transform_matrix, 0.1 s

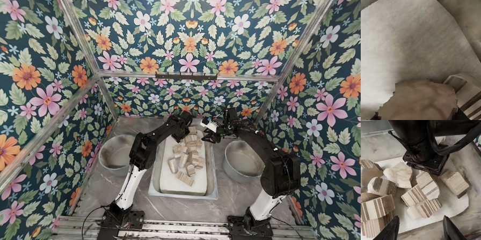R 389 -96 214, 23 70 -67, 96 -29 2, 53. L 466 40 83, 32 -8 -95, 67 -69 28, 59. Camera -118 34 865, 69 2 -72, 4 -100 1
right matrix: 0.179 0.957 0.226 0.389 0.649 -0.288 0.705 -0.096 0.740 0.020 -0.673 0.214; gripper: 0.053
left matrix: 0.672 0.670 0.316 0.466 0.722 -0.687 -0.080 0.040 0.164 0.282 -0.945 0.083; gripper: 0.059

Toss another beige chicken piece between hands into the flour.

right matrix: 0.179 0.958 0.225 0.389 0.650 -0.286 0.704 -0.096 0.739 0.020 -0.674 0.214; gripper: 0.054
left matrix: 0.671 0.668 0.322 0.467 0.723 -0.685 -0.087 0.040 0.162 0.291 -0.943 0.084; gripper: 0.062
